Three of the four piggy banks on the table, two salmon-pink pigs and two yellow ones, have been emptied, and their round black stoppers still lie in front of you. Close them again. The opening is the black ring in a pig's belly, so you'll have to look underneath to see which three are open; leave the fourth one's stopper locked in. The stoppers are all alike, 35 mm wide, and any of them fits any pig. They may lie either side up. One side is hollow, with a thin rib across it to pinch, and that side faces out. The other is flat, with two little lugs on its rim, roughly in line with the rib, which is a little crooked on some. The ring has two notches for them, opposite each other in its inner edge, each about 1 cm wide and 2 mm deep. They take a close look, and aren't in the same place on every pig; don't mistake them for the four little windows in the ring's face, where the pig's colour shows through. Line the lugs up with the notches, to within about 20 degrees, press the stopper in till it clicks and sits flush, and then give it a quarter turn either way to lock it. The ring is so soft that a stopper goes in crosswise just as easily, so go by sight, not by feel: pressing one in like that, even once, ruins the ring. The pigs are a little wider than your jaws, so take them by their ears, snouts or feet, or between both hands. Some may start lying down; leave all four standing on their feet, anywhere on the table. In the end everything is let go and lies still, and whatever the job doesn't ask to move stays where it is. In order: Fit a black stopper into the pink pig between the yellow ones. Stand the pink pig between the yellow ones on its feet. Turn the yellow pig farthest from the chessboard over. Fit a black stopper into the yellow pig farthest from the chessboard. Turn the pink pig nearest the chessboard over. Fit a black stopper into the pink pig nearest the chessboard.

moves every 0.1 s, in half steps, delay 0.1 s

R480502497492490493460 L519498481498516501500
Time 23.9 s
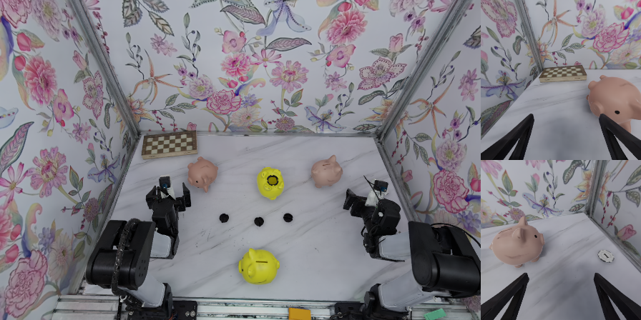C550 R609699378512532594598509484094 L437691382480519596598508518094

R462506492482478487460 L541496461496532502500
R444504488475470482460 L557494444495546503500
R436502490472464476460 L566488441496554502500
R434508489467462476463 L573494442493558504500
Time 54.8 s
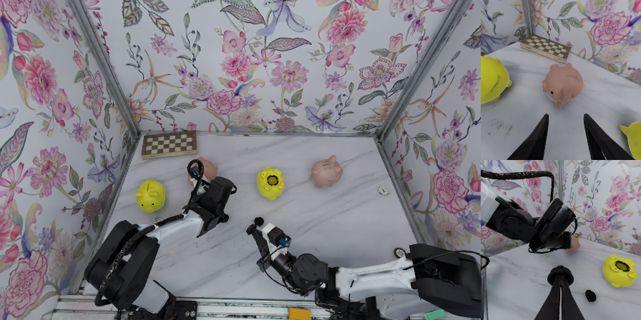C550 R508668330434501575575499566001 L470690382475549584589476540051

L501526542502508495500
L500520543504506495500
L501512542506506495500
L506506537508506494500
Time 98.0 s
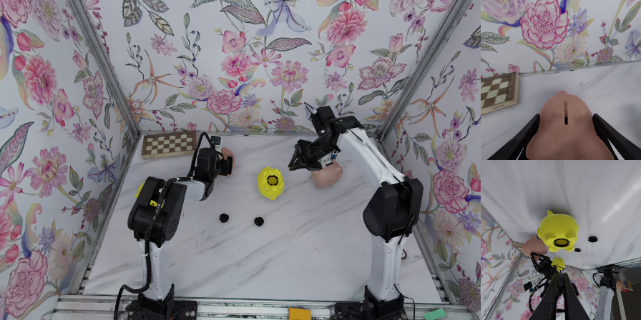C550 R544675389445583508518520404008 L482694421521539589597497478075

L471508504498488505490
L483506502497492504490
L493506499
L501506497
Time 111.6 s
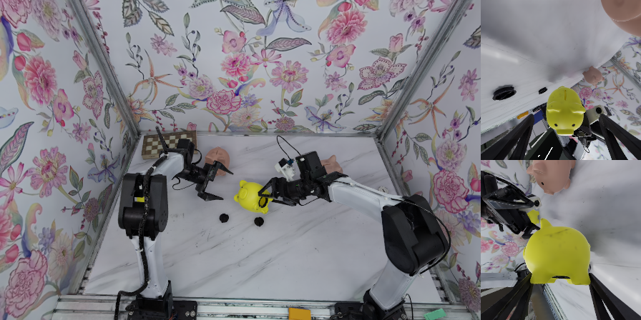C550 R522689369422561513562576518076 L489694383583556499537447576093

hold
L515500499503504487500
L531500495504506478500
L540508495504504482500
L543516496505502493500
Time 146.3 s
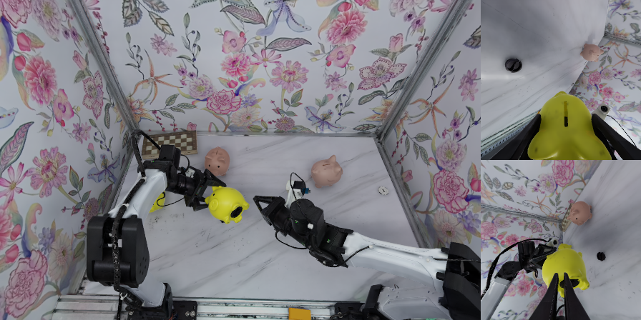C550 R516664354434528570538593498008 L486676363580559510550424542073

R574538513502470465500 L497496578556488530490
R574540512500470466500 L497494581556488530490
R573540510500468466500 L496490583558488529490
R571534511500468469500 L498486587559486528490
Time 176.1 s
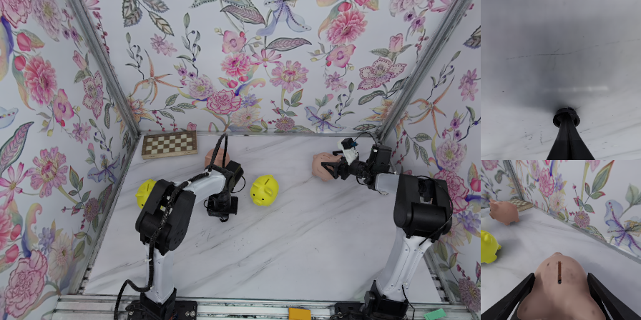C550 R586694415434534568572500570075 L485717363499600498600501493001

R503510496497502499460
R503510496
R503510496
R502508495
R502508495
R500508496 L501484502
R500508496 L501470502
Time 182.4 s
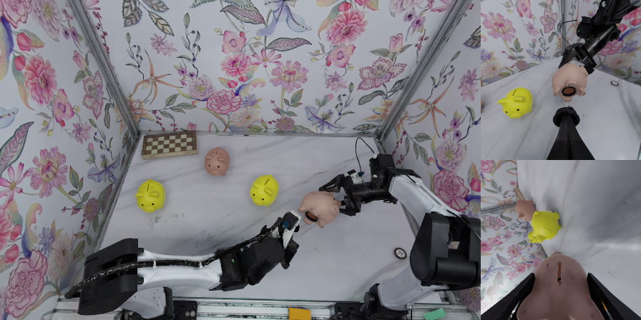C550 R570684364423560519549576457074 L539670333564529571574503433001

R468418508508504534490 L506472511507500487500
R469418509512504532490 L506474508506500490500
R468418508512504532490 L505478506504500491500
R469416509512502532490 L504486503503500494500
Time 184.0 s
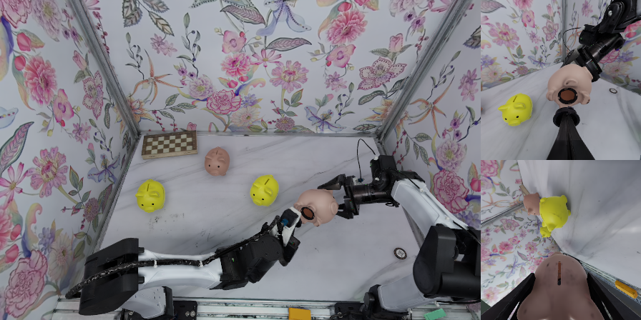C550 R565675359415550518533577445074 L540666335565522572574500433001

R494484505506498508490
R496492502
hold
hold
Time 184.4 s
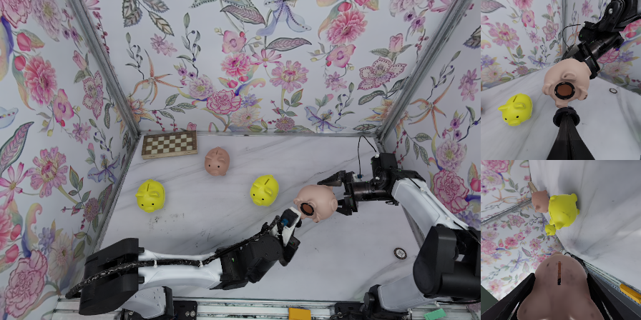C550 R564672361413545520530580449074 L540666335565522572574500433001

hold
hold
L500502500476492474500
L500502500450484447500
L500500500429478424500
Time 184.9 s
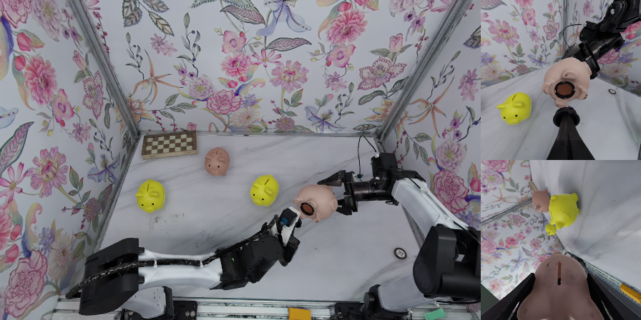C550 R564672361413545520530581449074 L540667335565523572575494434001

L500498500418476412500
L500498500415474405500
L500498500411472402500
L509498509426474419500
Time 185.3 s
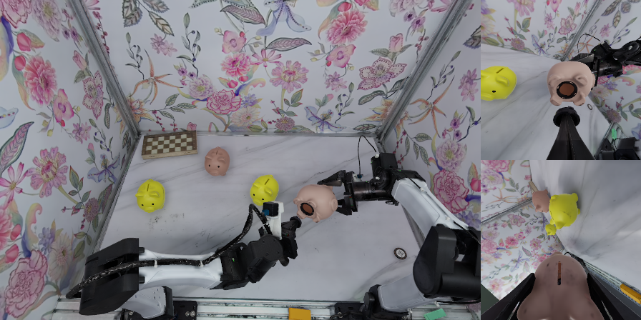C550 R564672361413545520530581449074 L540667335565523572569443456001

L518498518440476436500
L524498526452478451500
L524500528457480459500
L512502519470486473500
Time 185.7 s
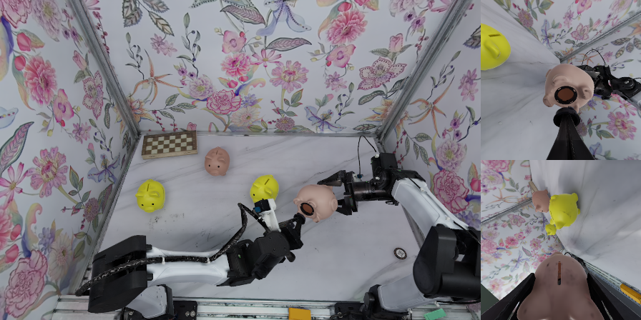C550 R564672361413545520530581449074 L544666338564524573547413487001

L511506517476488479500
L509508513480490483500
L513508516482490487500
L509506513486492489500
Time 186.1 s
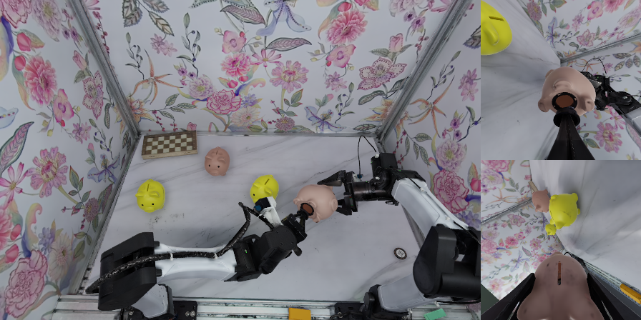C550 R564672361413545519530581449074 L546666340562525574540408498001

L507506514489494492500
L507508514494496497500
L509510513
L510508511
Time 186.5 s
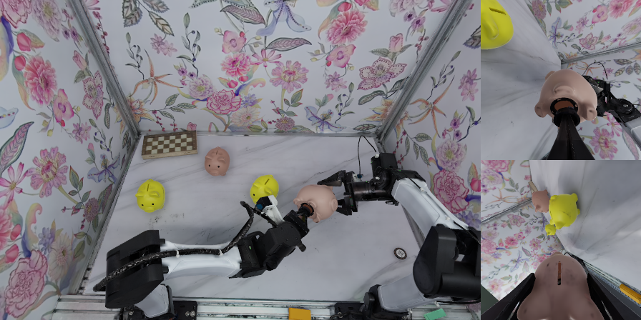C550 R564672361413545520530581449074 L548667342561526575536407503001

L505504506
hold
hold
hold
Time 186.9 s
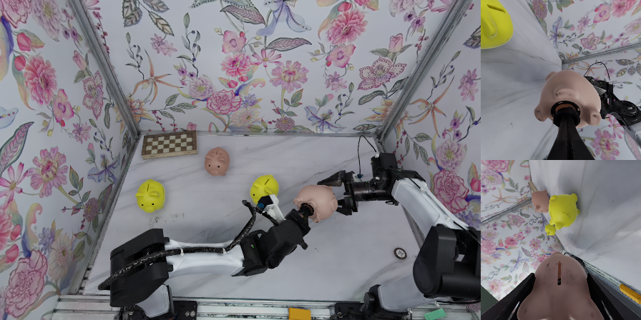C550 R564672361413545520530580449074 L549668344561527575536407504001

hold
L501502502
L504502503
L505504504
L507502505
L506500508
L508500507
L509500509
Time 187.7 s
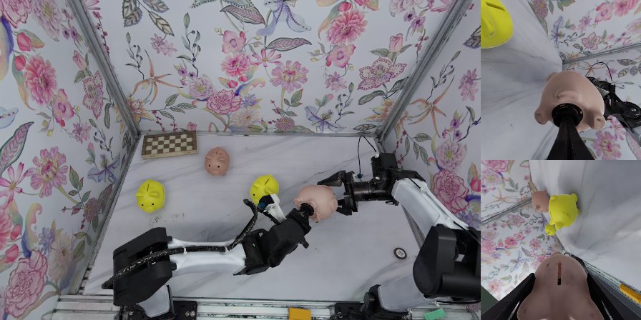C550 R564673361413545520530580449074 L549668344560528575537407505001

L510500511
L509498509
R498496496 L507496505
R497496495 L505494504
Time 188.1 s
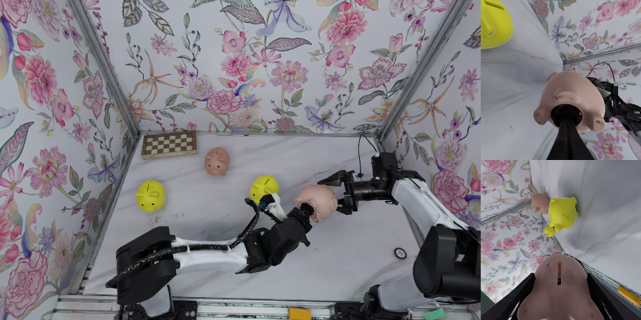C550 R564673362414547521532581450074 L550669346560528575537407505001

R497496495496498505490 L505494504
R497496495 L505494504
R497496495496498505490 L505494504
R495496496496498505490 L504494503
R494496497 L502494504
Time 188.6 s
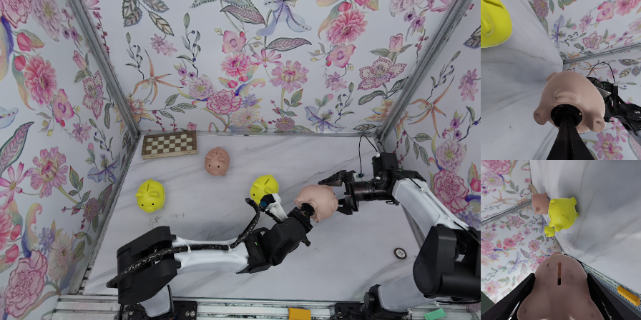C550 R565673361414547521532581450074 L550669346560528575537407505001

R493496495 L502494504
R493496495 L501494502
R493498495 L501496502
R493498495 L501496502
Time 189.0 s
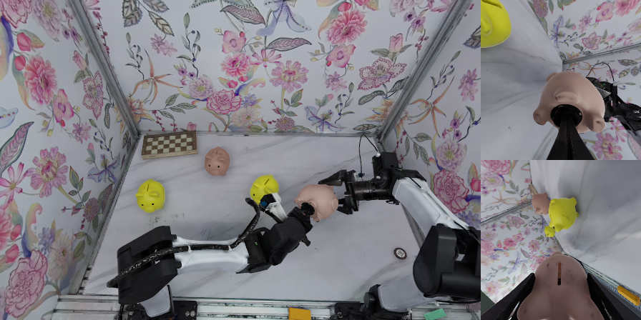C550 R565673362414547521532581450074 L551669346560528575537407505001

R493498495 L501496502
R495496494 L501496502
R495496494 L501496502
R495496494 L501496502
R495496494 L501496502
R495496494
R495498494
R495498494
R490494489498498505490 L500498500
R484490486496496509490 L498500501
R475482477494492514490 L498504505
R467474470492490520490 L499506507498500501500
R445452445487482536490 L499516516496498502500
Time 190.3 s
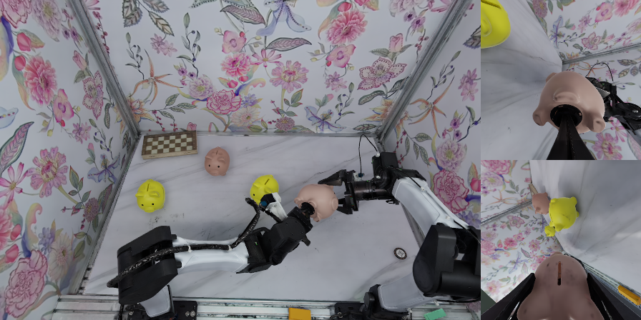C550 R565673362414546521531581450074 L551669346560527575537407504001

R424430422481474550490 L500526527496498505500
R431434428484476547490 L499528523496498505500
R433438427481478546490 L501528520496498505500
R458462450483486529490 L501516506497500504500
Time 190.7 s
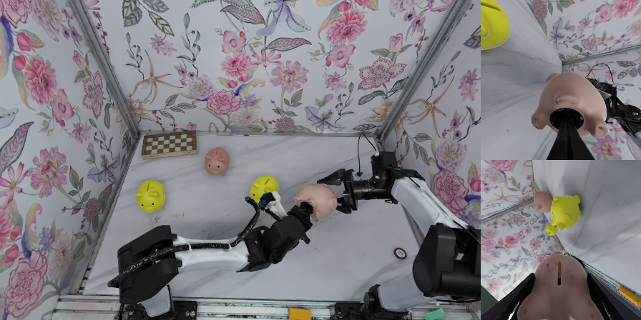C550 R564672362413544520531582452074 L550669347560527576536407504001

R484488472489496513490 L502506495498502501500
R491492478490498507490 L502502490
R496498484493500504490 L501500488
R496498484491500505490 L501500488
R496498484493498504490 L500500491
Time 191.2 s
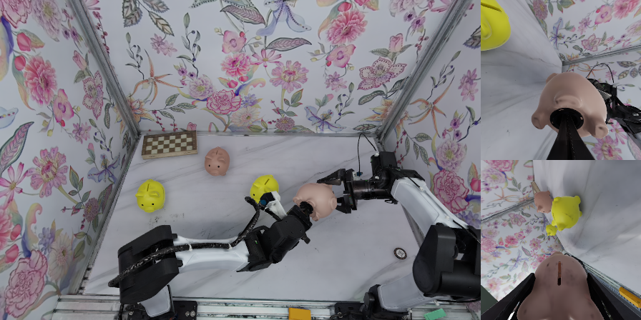C550 R564672362413544521530582452074 L550669347560527576536407505001

R494498485493498504490 L500500491
R494498485493498504490 L500500491
R494498485493498504490 L500500491
R494498485493498504490 L498500492
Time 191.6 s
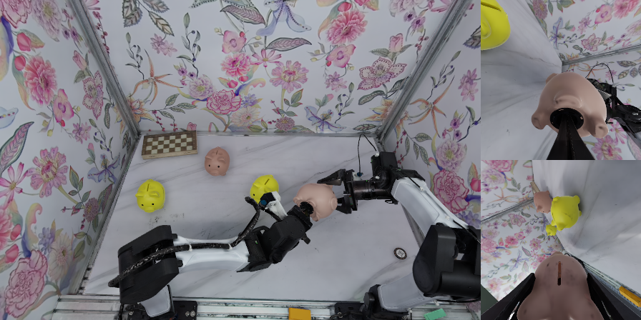C550 R564672362413544520530582451074 L551669347560527576536407504001

R493496486495498503490 L498500492
R493496486495498503490 L498500492
R493496486495498503490 L498502492
R493496486495498503490 L498502492
R493496486495498503490 L498500492
R493496486495498503490 L498500492
R493496486495498503490 L498502492
R495498491497498504490 L500500496513506511500
R496498497499498503490 L500500500526508525500
R496498497 L500500500545514544500
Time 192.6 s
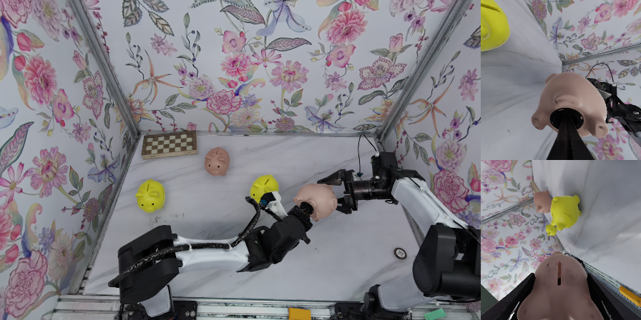C550 R564672362413544520530582451074 L551669347560527576539408502001

R496500497 L499502498560520559500
R497502495 L498504496573526577500
R497504495 L498506496583530587500
R497504495499500498490 L496506497590532595500
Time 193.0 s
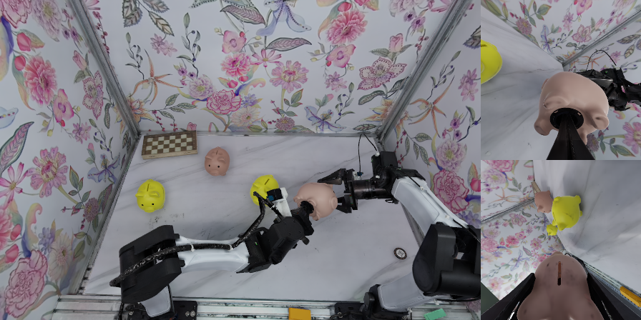C550 R564672362412544520530582451074 L551668347560523577562426474001

R499504494 L496506497592534599500
R499504494 L496506497588534596500
R499504494 L496506497584532594500
R500504496 L496506497570526579500
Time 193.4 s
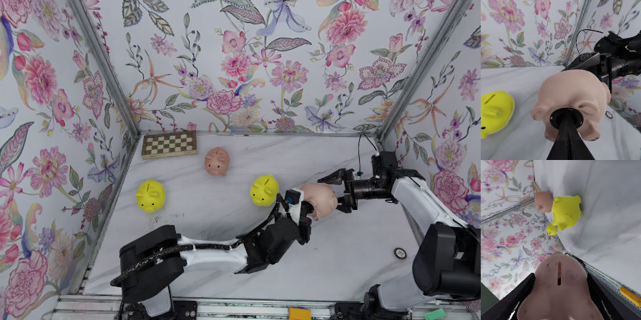C550 R564672362412544521530582452074 L551668348563519575578486439001

R499504494 L496506497557522567500
R499504494 L494506497538516543500
R497504495 L494506497523510527500
R496504493 L494506497511506512500
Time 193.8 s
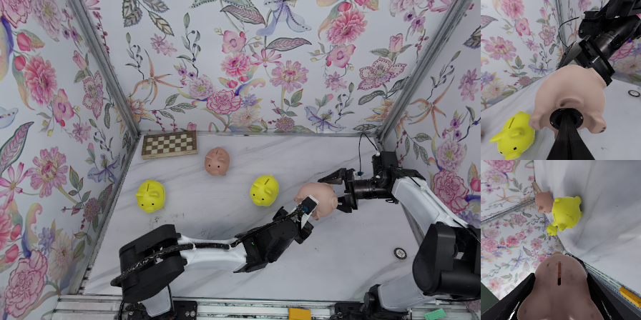C550 R564672363412544521529582452074 L551668348564519574572519433001

R496504493 L494506497504504507500
R496504493 L493506495
R496504493 L493506495
R496504493 L494506497
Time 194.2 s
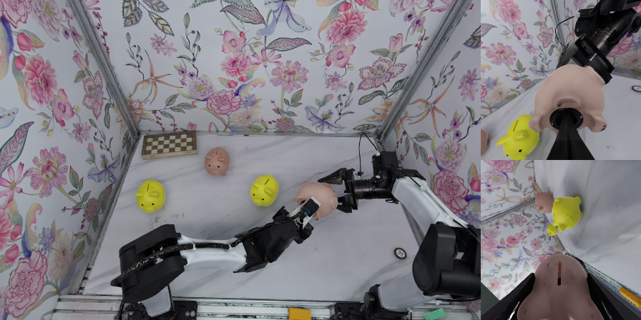C550 R564672363412544521529582452074 L551668348564519574570524433001

R496504493 L493506495
R496504493 L493506495
R496504493 L493506495
R496504493 L493506495
R496504493 L493506495
R496504493 L493506495
R496504493 L493506495497502499514
R496504493 L493506495497502499509
R496504493 L493506495498502501505
